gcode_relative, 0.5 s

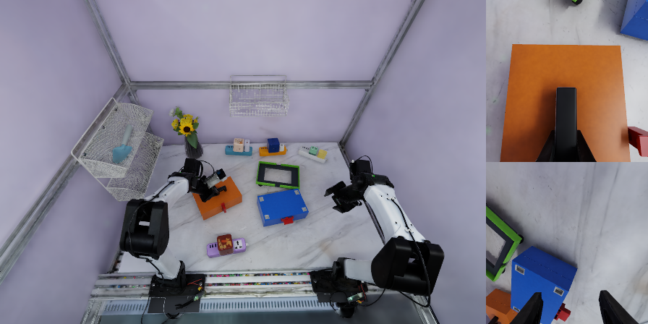R 269 -313 142, 29 18 -94, -81 -48 -34, 55. L 352 174 89, 27 -52 -81, -89 -46 0, 16. Camera -128 63 874, 64 -1 -77, -2 -100 0

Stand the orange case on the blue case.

T1 G91 G1 X0.0 Y0.0 Z0.0 A0.0 B0.0 C0.0 S56.0
T2 G91 G1 X-3.0 Y-15.7 Z59.4 A0.2 B0.6 C-0.9 S0.0
